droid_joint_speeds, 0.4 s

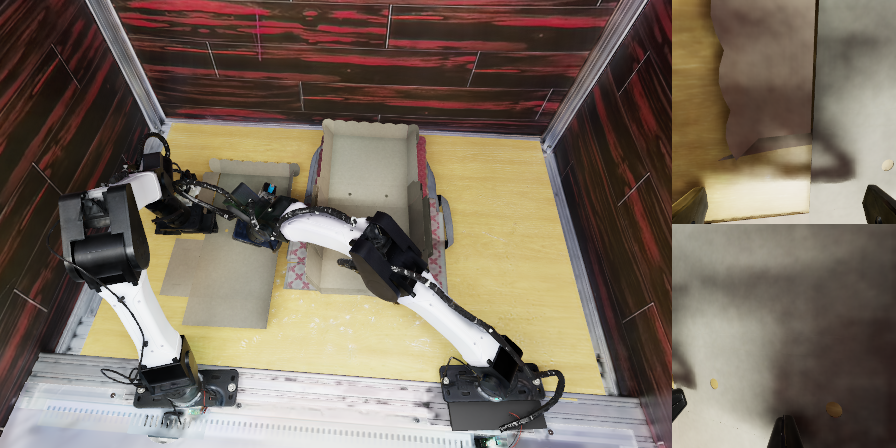R joints 56 150 127 -34 5 65, 359 213 16, 38 40 -83, -8 -88 -46, 0. L joints 10 111 70 -39 9 14, 374 348 20, 18 -14 -97, -7 -99 13, 89. Camera -173 2 889, 54 0 -84, -2 -100 -1

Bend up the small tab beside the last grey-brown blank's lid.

[0.00, 0.00, 0.00, 0.00, 0.00, 0.00, 1.00, -0.01, -0.10, 0.13, -0.23, 0.04, -0.01, 0.00]
